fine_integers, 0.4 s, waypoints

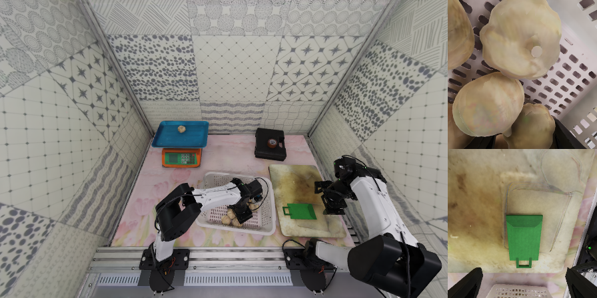R 189 -371 145, 0 0 -100, -100 1 0, 89. L 170 -26 29, -9 -12 -99, -88 -45 14, 60. Camera -46 60 799, 63 0 -77, 0 -100 0
18943,-37090,14455,22044,-22347,-36,8941,16958,-2595,2902,25571,-15566,-274,5958

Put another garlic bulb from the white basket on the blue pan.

18946,-37092,14464,22046,-22347,-30,9048,16745,-3096,2708,25323,-15588,-211,4512
